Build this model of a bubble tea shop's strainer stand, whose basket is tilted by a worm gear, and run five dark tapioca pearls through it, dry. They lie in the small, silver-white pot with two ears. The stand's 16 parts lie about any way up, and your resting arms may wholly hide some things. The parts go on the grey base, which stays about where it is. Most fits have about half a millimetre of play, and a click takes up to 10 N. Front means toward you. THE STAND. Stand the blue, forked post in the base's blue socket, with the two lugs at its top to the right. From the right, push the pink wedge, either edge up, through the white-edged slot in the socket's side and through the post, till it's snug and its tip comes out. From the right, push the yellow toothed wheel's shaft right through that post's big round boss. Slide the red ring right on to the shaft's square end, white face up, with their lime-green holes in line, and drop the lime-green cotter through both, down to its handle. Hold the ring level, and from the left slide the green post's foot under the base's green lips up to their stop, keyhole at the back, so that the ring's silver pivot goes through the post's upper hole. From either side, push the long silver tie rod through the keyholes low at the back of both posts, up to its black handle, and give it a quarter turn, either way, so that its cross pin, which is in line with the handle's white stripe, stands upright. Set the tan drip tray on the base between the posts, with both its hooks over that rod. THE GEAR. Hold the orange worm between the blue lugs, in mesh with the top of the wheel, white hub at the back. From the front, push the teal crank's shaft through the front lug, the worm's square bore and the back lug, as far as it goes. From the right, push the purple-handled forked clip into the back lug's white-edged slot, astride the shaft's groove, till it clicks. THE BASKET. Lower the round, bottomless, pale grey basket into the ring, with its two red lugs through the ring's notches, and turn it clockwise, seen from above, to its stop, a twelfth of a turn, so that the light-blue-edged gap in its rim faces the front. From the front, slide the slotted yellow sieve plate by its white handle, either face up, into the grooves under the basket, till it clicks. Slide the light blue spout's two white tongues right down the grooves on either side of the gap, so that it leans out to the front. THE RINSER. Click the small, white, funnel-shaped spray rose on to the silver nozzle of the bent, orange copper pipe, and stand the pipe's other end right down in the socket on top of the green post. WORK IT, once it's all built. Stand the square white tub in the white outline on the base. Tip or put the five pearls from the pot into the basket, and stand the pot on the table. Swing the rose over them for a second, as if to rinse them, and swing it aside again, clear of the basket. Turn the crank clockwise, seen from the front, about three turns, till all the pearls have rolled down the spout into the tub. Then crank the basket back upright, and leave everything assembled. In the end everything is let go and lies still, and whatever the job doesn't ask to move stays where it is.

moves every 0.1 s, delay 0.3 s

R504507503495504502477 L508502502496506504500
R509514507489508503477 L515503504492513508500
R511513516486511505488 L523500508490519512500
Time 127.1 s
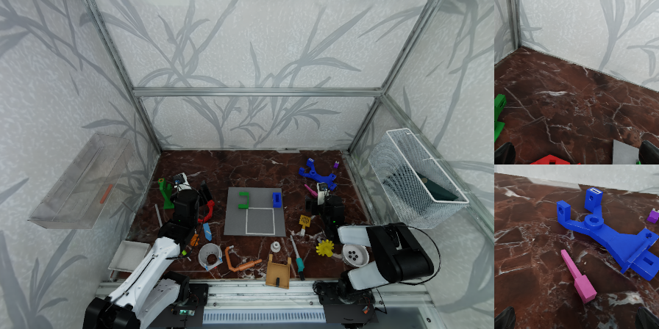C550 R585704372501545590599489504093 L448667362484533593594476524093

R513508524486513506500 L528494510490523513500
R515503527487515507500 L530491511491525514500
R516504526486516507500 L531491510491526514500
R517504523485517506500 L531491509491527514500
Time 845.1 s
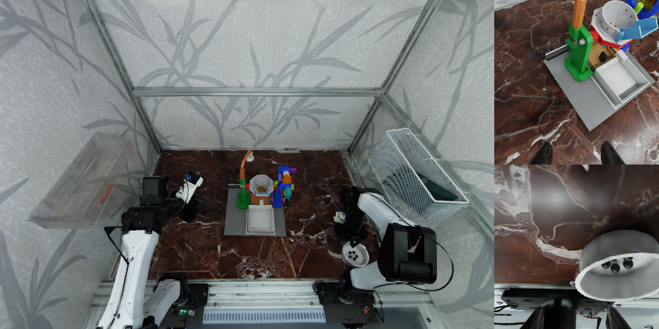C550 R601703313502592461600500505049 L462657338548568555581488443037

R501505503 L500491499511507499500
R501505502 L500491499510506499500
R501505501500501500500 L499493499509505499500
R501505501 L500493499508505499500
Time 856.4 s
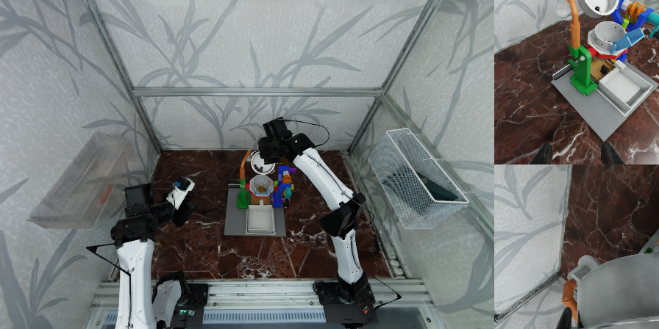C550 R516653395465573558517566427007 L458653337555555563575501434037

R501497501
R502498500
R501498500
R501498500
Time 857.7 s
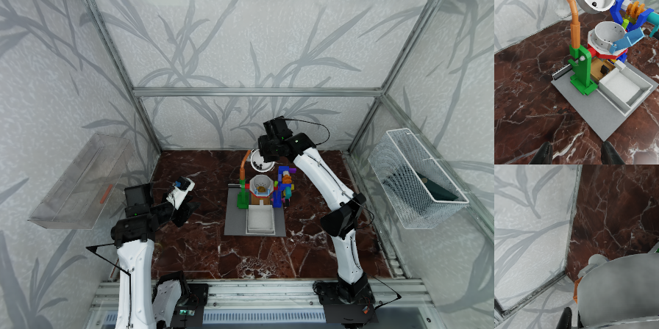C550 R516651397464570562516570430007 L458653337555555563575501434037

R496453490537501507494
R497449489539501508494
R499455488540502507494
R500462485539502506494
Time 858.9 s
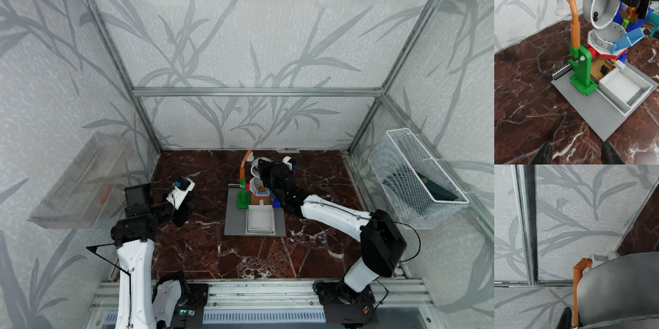C550 R516654383465516592519598490007 L458653337555555563575501434037

R502481484517499504494
R502482483516499504494
R501485484516498503494
R501488484515498503494
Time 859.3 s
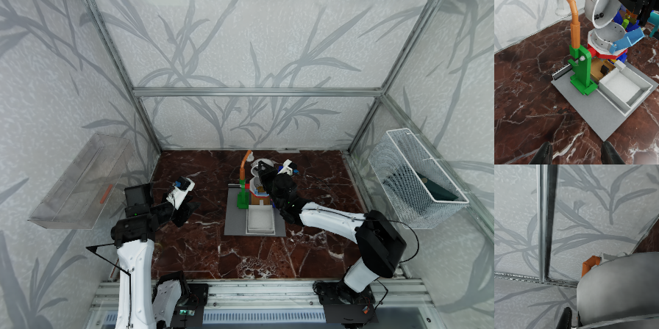C550 R516653380465505594519598502007 L458653337555555563575501434037

R500490484514498502494
R498494485514498502494
R497500487511498501494
R497505488509498500494
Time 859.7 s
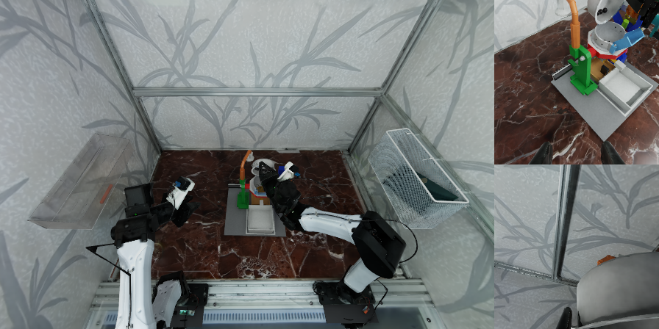C550 R517650377465491593518597516007 L458653337555555563575501434037

R498506489507498499494
R498506491504498499494
R498507494501497499494
R497506495
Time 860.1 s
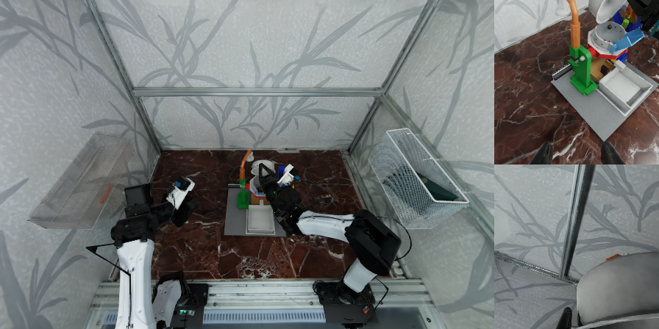C550 R516650375465482592517595525007 L458653337555555563575501434037

R497507495
R498507495
R498507495
R498507495
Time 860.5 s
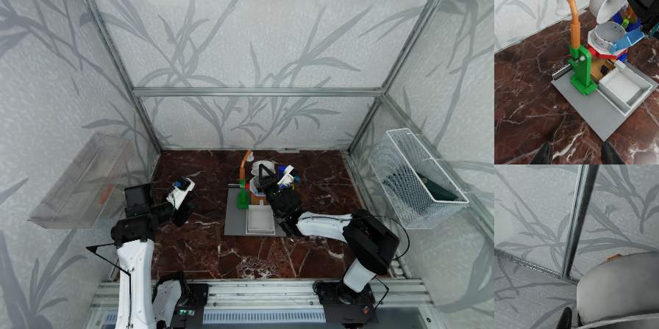C550 R516650374465480592518595527007 L458653337555555563575501434037

R498507495
R498505495
R497502496
R497498497
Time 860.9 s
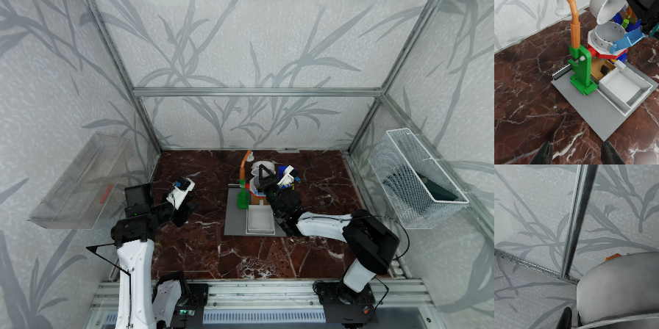C550 R516651374465481592518595526007 L458653337555555563575501434037

R498497498
R499499499
hold
hold
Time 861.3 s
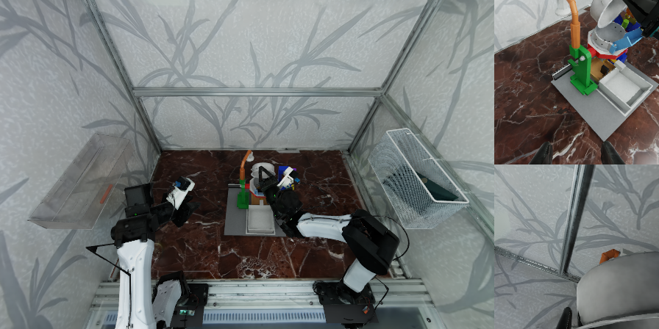C550 R516652373463482591518595527007 L458653337555555563575501434037

hold
hold
R499497502498500497494
R498492503496500493494
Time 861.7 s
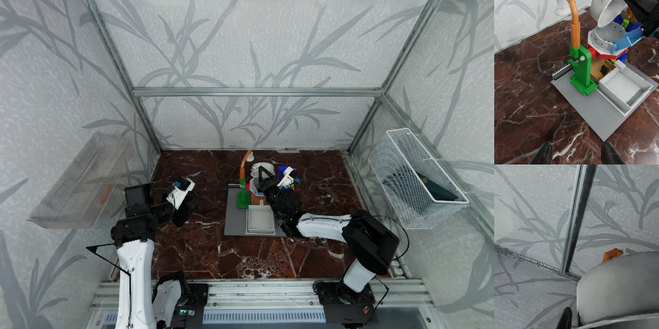C550 R516651373463481591518595527007 L458653337555555563575501434037

R498488507495501488494
R500478510496502486494
R505471517496504482494
R510473522494505476494
R519473526493507472494
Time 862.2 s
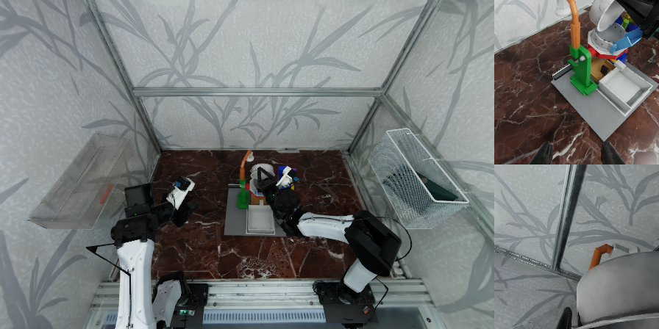C550 R515654373461487591523595523007 L458653337555555563575501434037

R525472525492507470494
R530471518492507471494
R532471512492506472494
R535478506493505474494
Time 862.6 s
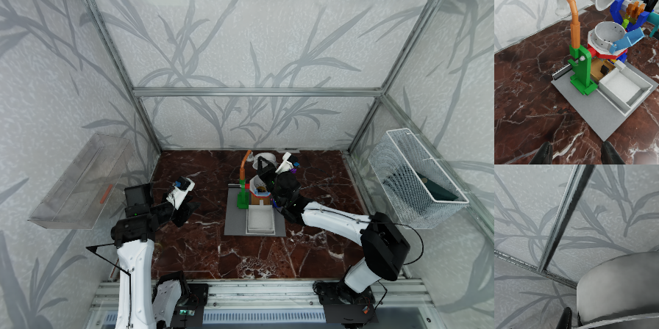C550 R516643380464498593542589518007 L458653337555555563575501434037

R536485502493505476494
R540494499492504475494
R541497497492504475494
R545500495491504474494
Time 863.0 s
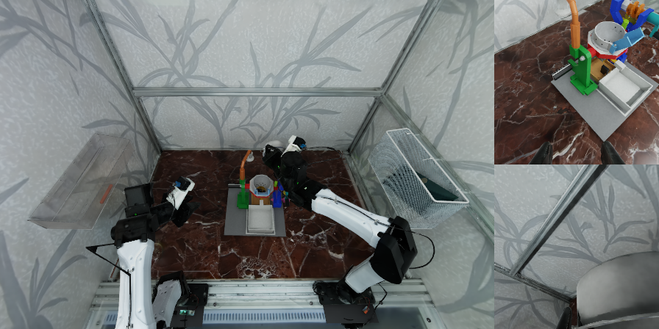C550 R524635386470511595562577510007 L458653337555555563575501434037

R548501492491503474494
R549505489491503474494
R550508486490502474494
R537504488493501480494
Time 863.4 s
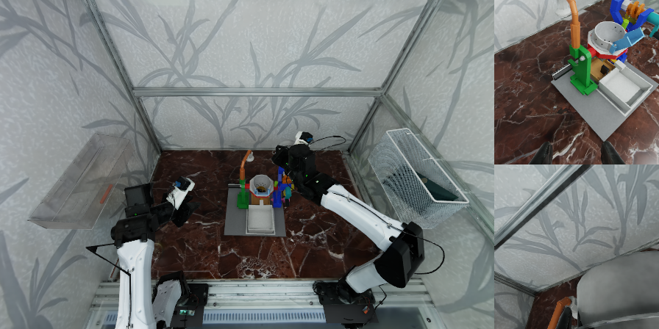C550 R535638386477527594579561502007 L458653337555555563575501434037

R537506486492500481494
R538509485491500480494
R534507486493500483494
R537510484492501483494
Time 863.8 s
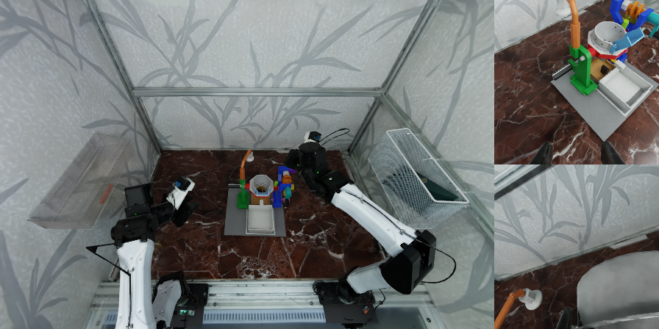C550 R546641384486539591590544496007 L458653337555555563575501434037

R538515481491500482494
R535516482491500484494
R537518480489500483494
R537519478488499483494
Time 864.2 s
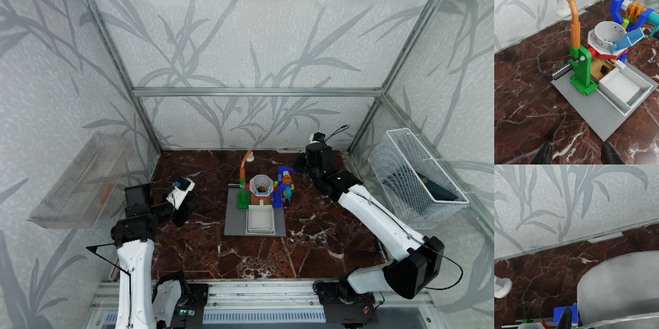C550 R556646381492548587596527493007 L458653337555555563575501434037

R534518479489499484494
R536520475488499484494
R535521473487498483494
R533519474488498485494
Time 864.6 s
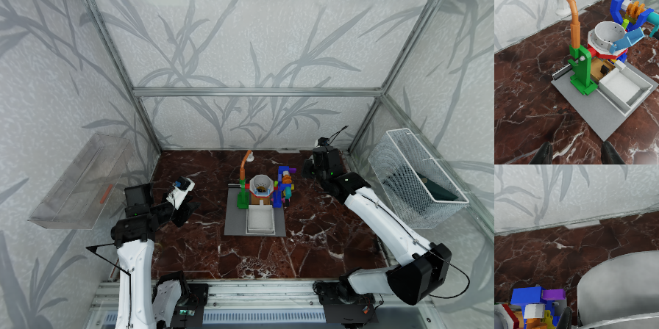C550 R566652377500558582599512492007 L458653337555555563575501434037

R534520472487497485494
R534521470486497485494
R532520470486497486494
R532521467485497486494
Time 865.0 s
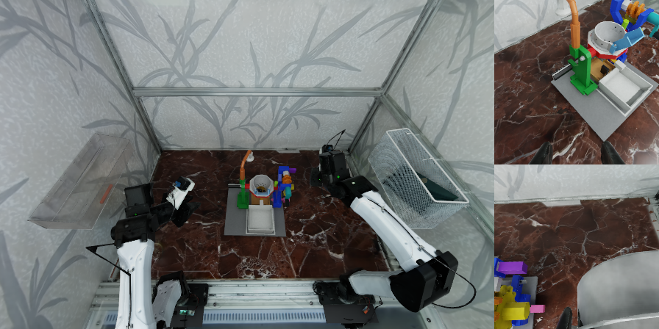C550 R575659371507566574600497493007 L458653337555555563575501434037

R531522465484496486494
R530520466484496487494
R529520464483496488494
R529521462482495488494
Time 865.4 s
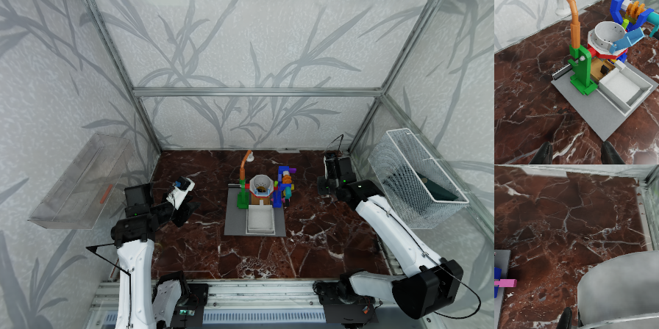C550 R582665365512573567599486497007 L458653337555555563575501434037

R526520462483495489494
R526521460482495489494
R525521459481494490494
R522519462482495491494
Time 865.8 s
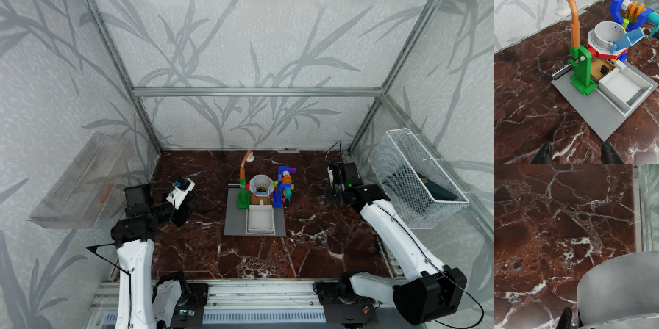C550 R591672355519582554597475504007 L458653337555555563575501434037

R522520460480494492494
R521521458478494493494
R519518461481495494494
R517519459479494494494
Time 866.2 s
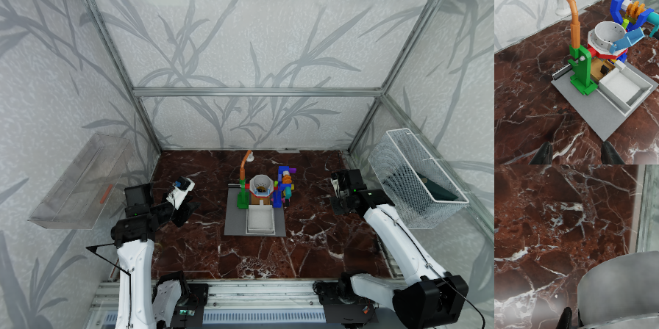C550 R598679346523588542594469514007 L458653337555555563575501434037

R517520456477493495494
R514515463480495496494
R514516462478494497494
R513518461476493498494
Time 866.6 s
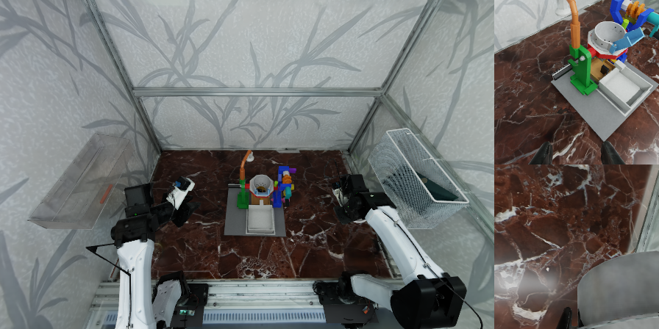C550 R602684339526592529592467523007 L458653337555555563575501434037

R514523458472493499494
R513525458469493500494
R510524461469492502494
R509523462469492504494
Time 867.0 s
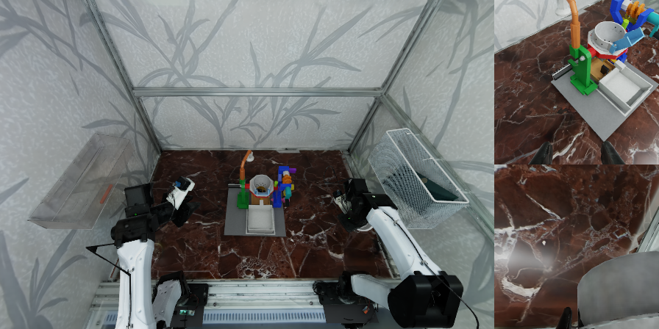C550 R607690330527595513589470534007 L458653337555555563575501434037

R509524465471493505494
R509524469474494505494
R506516475480495504494
R504513480486496503494
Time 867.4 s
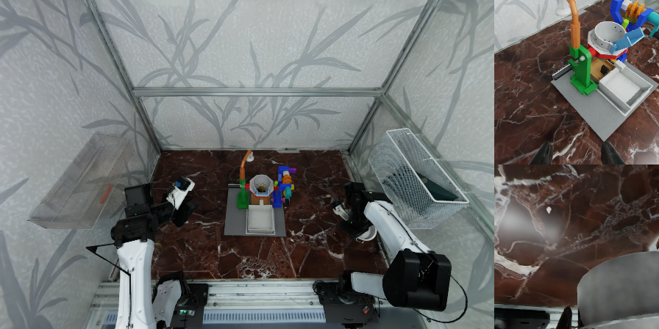C550 R610699323525596490588482545007 L458653337555555563575501434037

R503512483489497502494
R503513483489498502494
R502510484490499502494
R501507484491500501494
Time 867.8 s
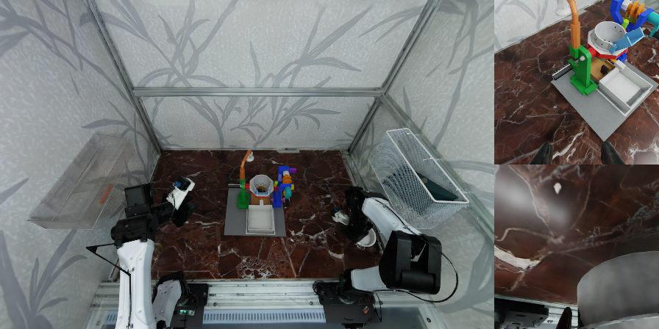C550 R612706319522595477586492550007 L458653337555555563575501434037

R500505484492500501494
R500506482491500501494
R500506481491500501494
R500505481491501500494
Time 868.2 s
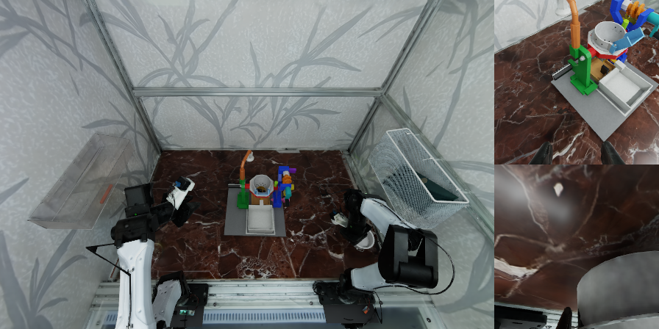C550 R613710318522594474586494551007 L458653337555555563575501434037

R500504482491501500494
R500501483492501500494
R500499484492501500494
R500497484492501500494
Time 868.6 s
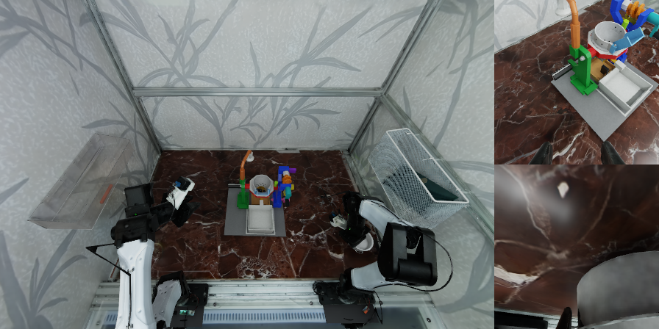C550 R612713317521594472586496551007 L458653337555555563575501434037

R500496484492501500494
R500496484492501500494
R500496484492501500494
R500496484492500500494
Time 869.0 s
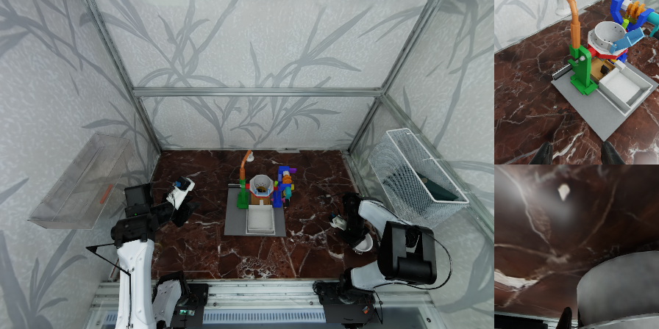C550 R612714317521594472586496551007 L458653337555555563575501434037

R501496486493500500494
R501497489495500500494
R501498493497500500494
R500499496
hold
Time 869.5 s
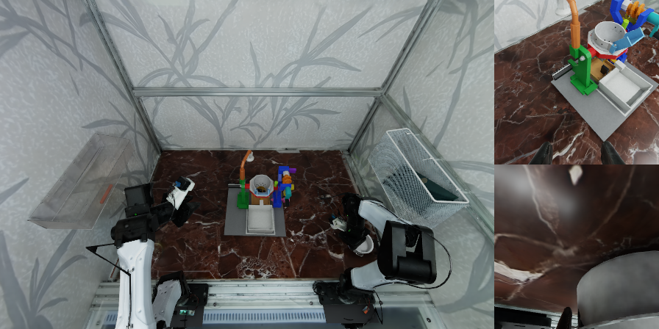C550 R612713315521592468586498551007 L458653337555555563575501434037

hold
hold
hold
hold
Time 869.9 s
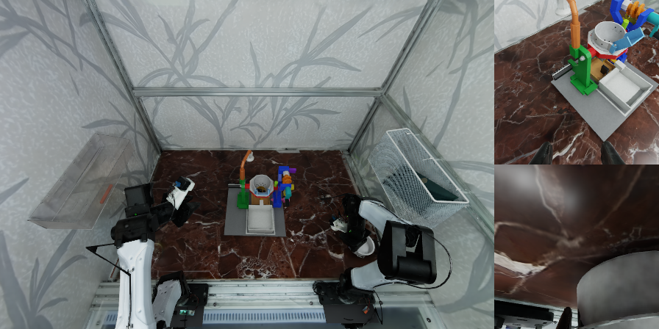C550 R612713313521592466586500551007 L458653337555555563575501434037

R501503503
R501505504
R501508505502500500494
R501509504
R500509502501500500494
R500506503
R500505504
R500505504
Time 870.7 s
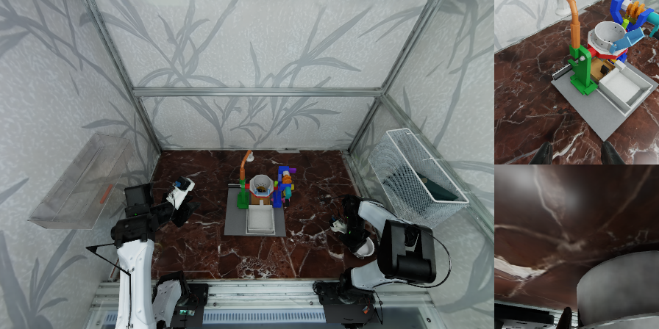C550 R612714312521591465586500551007 L458653337555555563575501434037

R499505503
R499505503
R499504503
R498504503
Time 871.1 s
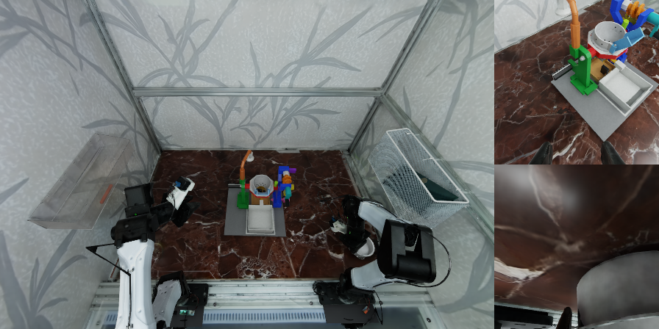C550 R613714312522591465586499551007 L458653337555555563575501434037

R498504503
R498504503
R498504502
R498503502
R498503502501500501535 L500499500500500500515
